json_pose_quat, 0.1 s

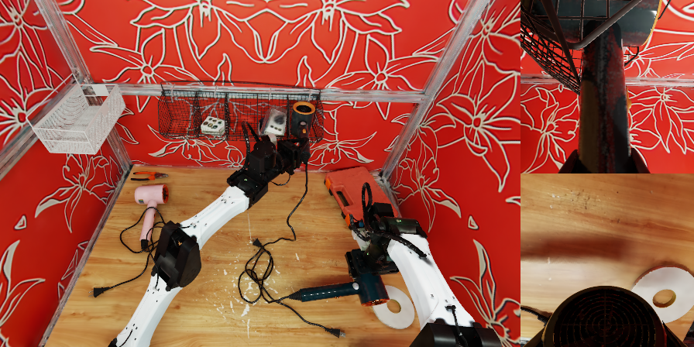R 236 -321 140, 5 -4 -100, 14 -99 4, 73. L 546 -150 336, 69 -73 4, 0 6 100, 34. Camera -81 -18 876, 68 0 -73, 3 -100 2
{"right": {"position": [0.236, -0.321, 0.140], "rotation": [0.020, 0.997, 0.069, 0.026], "gripper": 0.073}, "left": {"position": [0.546, -0.150, 0.336], "rotation": [0.677, 0.637, 0.270, 0.252], "gripper": 0.034}}

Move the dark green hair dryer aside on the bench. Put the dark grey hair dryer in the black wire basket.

{"right": {"gripper": 0.032}, "left": {"position": [0.547, -0.148, 0.336], "rotation": [0.687, 0.629, 0.260, 0.255], "gripper": 0.000}}
